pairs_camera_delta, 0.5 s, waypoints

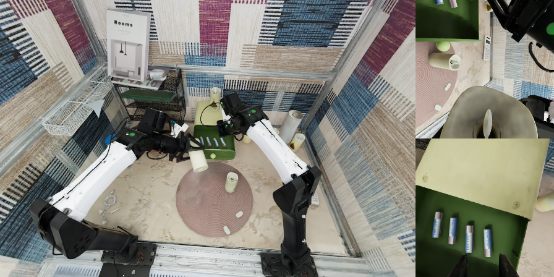R 75 -39 775, -19 9 98, 97 -16 20, 33. L -38 47 634, 85 24 46, 51 -54 -67, 52. Camera 817, 1 -66 -75

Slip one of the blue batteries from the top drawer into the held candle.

R: position x=-23 y=+43 z=+37 rotation rx=-8.9 ry=-0.3 rz=-0.8 grip=-1 | L: position x=-16 y=+106 z=-14 rotation rx=-50.9 ry=+6.9 rz=-7.9 grip=-41
